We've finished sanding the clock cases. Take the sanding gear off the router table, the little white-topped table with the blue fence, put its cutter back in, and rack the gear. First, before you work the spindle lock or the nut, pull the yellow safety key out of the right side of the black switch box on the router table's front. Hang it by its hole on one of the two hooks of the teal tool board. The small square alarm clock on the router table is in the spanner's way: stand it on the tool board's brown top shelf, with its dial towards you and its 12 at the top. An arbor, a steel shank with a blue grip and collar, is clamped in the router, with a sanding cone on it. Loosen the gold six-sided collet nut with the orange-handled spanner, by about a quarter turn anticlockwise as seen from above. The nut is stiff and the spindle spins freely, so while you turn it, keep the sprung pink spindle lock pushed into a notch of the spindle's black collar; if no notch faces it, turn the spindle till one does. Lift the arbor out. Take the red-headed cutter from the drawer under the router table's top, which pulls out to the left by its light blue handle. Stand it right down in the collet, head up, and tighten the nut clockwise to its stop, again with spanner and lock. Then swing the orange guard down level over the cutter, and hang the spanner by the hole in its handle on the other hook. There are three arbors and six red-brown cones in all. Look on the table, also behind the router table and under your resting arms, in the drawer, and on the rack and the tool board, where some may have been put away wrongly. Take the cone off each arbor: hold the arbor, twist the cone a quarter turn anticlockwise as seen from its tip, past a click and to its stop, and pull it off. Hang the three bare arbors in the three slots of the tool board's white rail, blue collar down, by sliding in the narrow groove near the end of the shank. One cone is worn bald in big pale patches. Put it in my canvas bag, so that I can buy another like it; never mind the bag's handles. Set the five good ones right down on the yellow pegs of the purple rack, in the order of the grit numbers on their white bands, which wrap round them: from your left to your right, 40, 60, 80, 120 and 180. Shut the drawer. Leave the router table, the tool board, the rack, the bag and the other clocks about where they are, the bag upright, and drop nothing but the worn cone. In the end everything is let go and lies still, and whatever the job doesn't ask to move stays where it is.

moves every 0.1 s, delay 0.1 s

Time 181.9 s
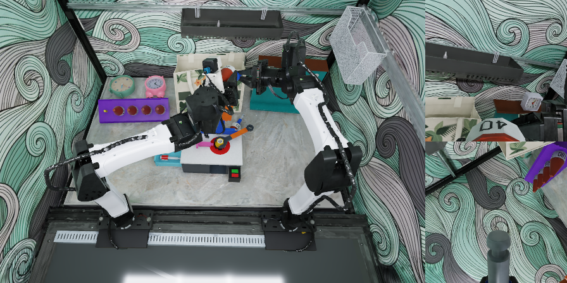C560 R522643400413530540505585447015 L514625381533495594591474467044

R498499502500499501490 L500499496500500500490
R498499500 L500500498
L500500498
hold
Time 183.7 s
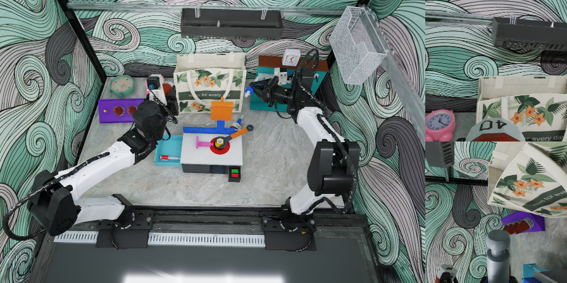C560 R539666408420522556529596503015 L461654393510503599599493490044

R535532515537507475490 L435535511500491507490
R534531514537508475490 L436540512499491508490
R534529513536508474490 L435540511497491507490
R534527512535509473490 L436539511497491507490
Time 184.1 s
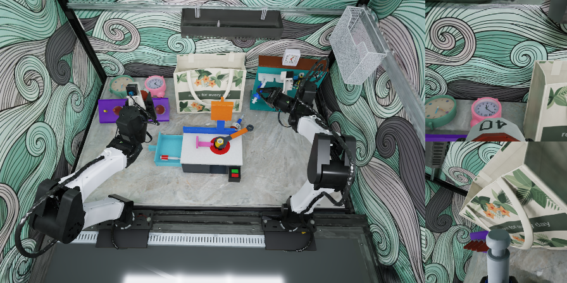C560 R548677412427517566548582531015 L437667397493507600600500507044

R535525512534510472490 L437539511496492507490
R534525511533511471490 L437540510495493507490
R533525511532512471490 L438535512495495506490
R533525510531512470490 L439529515497496505490
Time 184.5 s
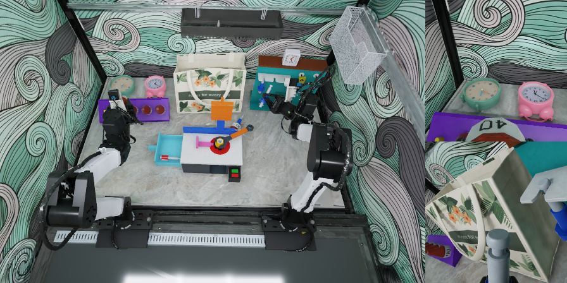C560 R557687416435512575567556548015 L413681400477514596597507522044

R531522511529513471490 L443533517496499504490
R530518511527513472490 L445537519495501504490
R526509513526512475490 L455535522496504504490
R524502516524512478490 L463533523497506503490
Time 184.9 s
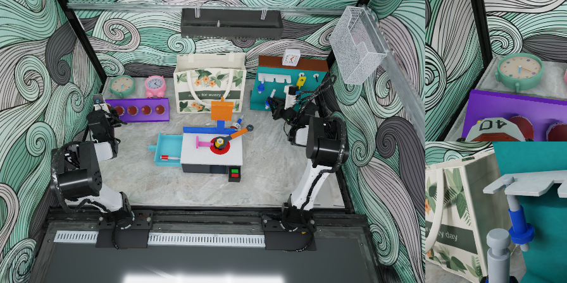C560 R564696420444506583581524553015 L391697404469525592595511529044

R516500516518510484490 L478527523499508503490
R508497517513509488490 L486523522500509502490
R506497518508509494490 L493518520502507502490
R505500519503510498490 L495517519503504501490
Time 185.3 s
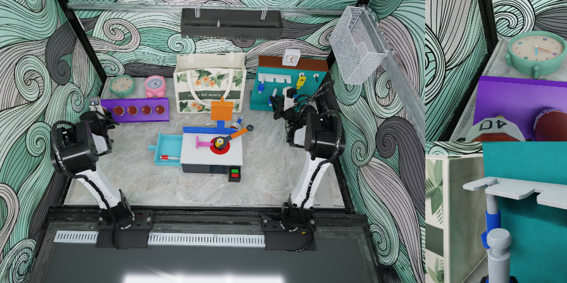C560 R568698425450500587587502550015 L382710411472531591596513525044

R504502516500508500490 L497516516503502501490
R504501513500507501490 L497516513502501500490
R505503508499506501490 L497508508
R505506505498505501490 L498501504503500501490
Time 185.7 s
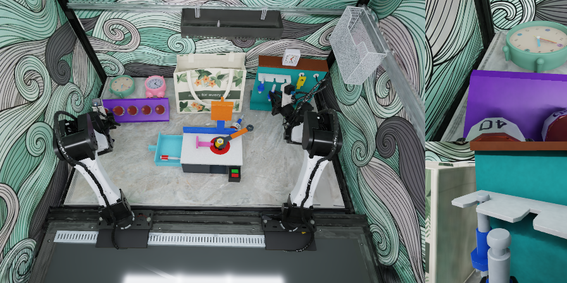C560 R567696430453497588588499547015 L380718416474532591596513524044

R505507502497504501490 L499496501503500501490
R505507502497504501490 L499495500
R504507502497504501490 L500498500
R504507501497504501490
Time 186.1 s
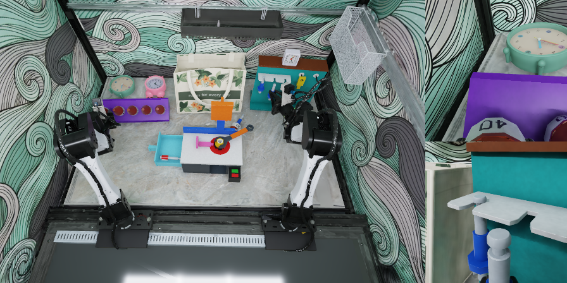C560 R567696430454497589589499545015 L379718416473530591596513524044

R503507501498503501490
R502506500
R501506499 L500502498
R500504499 L500502498
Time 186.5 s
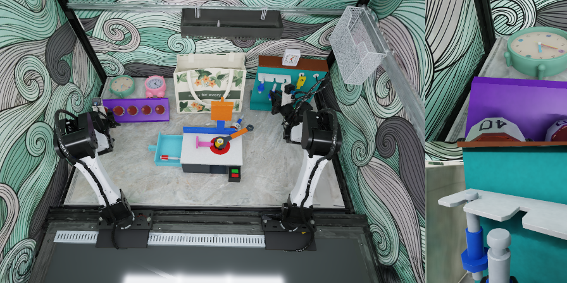C560 R568697431457497590590500543015 L379717417473529592596513524044

R500503499 L500503498
R499502498 L500503498
R499502498 L500503498
R499501498 L500503498
L500503498
